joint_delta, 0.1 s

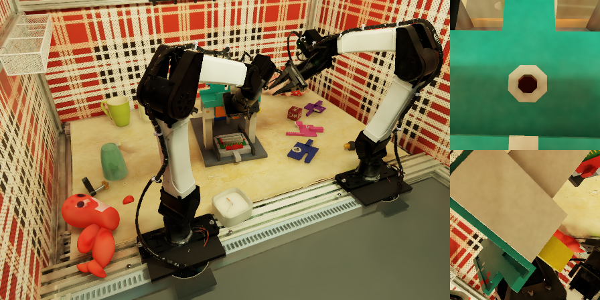R joints 11 77 61 -43 -55 80, 277 -112 226, 14 86 -49, -74 -23 -63, 17. L joints -60 89 67 -37 -36 -41, 274 30 178, 71 -8 -70, -14 -99 -3, 30. Camera -517 394 640, 75 -32 -58, -39 -92 0

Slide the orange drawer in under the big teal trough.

R437568576362534361509 L470468495463491465499
